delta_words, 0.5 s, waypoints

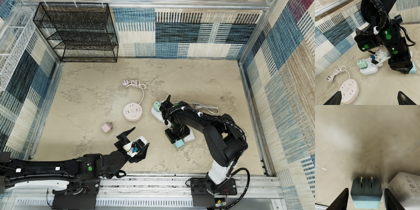R 104 910 306, 8 99 -14, 86 0 50, 49. L -68 744 258, 56 31 77, 65 42 -64, 80. Camera 938, 1 88 48, 100 -1 0

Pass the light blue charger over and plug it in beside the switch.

R right 3 near 5 tipnear 2 tipright 2 close 49 L right 0 tipaway 0 open 1
